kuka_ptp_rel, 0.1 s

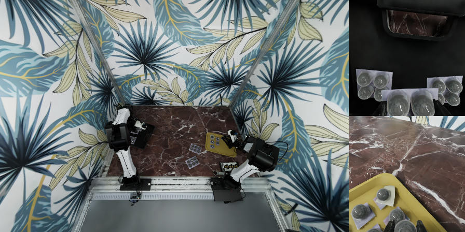R joints -38 99 35 5 -63 -55, 329 -373 64, 73 55 -41, 60 -80 -2, 23. L joints 11 120 101 -73 7 114, 390 361 90, -3 -13 -99, -98 22 1, 49. Camera -103 63 900, 62 -2 -78, -1 -100 2

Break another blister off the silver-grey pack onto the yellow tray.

R: PTP_REL {A1 -0.27, A2 1.11, A3 0.01, A4 1.01, A5 0.13, A6 -0.20}
R: GRIP(19.4)
L: PTP_REL {A1 0.23, A2 0.63, A3 -0.41, A4 1.11, A5 -0.18, A6 0.67}
L: GRIP(46.5)
